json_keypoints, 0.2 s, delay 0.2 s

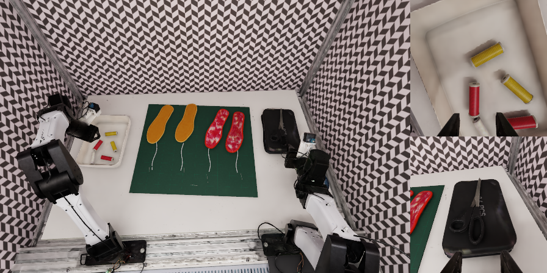R 320 -361 128, 91 -10 -40, -12 -99 -3, 38. L 435 443 91, 33 -10 -94, -39 -92 -4, 38. Camera -94 8 877, 54 -3 -84, -5 -100 1
{"right": {"points": [210.7, -348.6, 176.0, 323.7, -331.6, 129.2, 316.7, -389.6, 127.6]}, "left": {"points": [395.9, 454.3, 204.0, 423.6, 415.9, 90.0, 446.3, 469.4, 92.3]}}

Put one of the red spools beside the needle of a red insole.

{"right": {"points": [210.7, -348.6, 176.0, 323.7, -332.3, 129.2, 316.8, -388.9, 127.6]}, "left": {"points": [408.4, 463.7, 194.6, 426.5, 423.8, 79.2, 451.5, 475.4, 79.6]}}
